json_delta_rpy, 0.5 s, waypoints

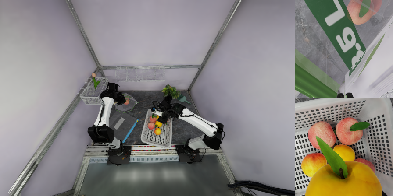R 213 -61 216, 25 24 -94, 89 -45 13, 68. L 378 271 267, 48 -25 -84, 86 34 39, 1. Camera -115 66 884, 64 -2 -77, -2 -100 0

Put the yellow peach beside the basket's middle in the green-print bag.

{"right": {"position": {"x": 59.9, "y": 72.8, "z": 45.8}, "rotation": {"roll": 24.4, "pitch": -8.4, "yaw": -2.6}, "grip": 0.57}, "left": {"position": {"x": 0.0, "y": 0.0, "z": -0.2}, "rotation": {"roll": 0.0, "pitch": 0.1, "yaw": -0.1}, "grip": 0.00}}
